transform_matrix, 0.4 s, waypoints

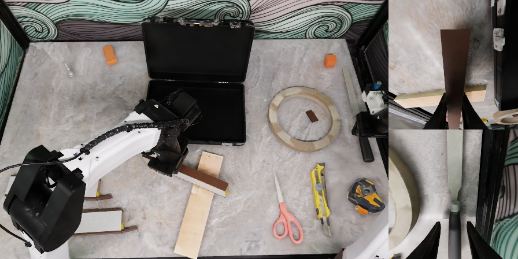R 401 -484 25, 20 -1 -98, 0 -100 1, 44. L 280 56 65, -4 -11 -99, 90 -43 1, 22. Camera -1 7 840, 45 0 -89, 0 -100 0
right matrix: 0.980 0.004 0.199 0.401 0.007 -1.000 -0.012 -0.484 0.199 0.013 -0.980 0.025; gripper: 0.044
left matrix: 0.429 0.902 -0.039 0.280 0.896 -0.431 -0.111 0.056 -0.117 0.012 -0.993 0.065; gripper: 0.022

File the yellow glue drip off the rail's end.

right matrix: 0.978 -0.010 0.208 0.404 -0.006 -1.000 -0.017 -0.485 0.209 0.015 -0.978 0.018
left matrix: 0.429 0.903 -0.032 0.279 0.899 -0.430 -0.078 0.057 -0.084 0.005 -0.996 0.059; gripper: 0.000
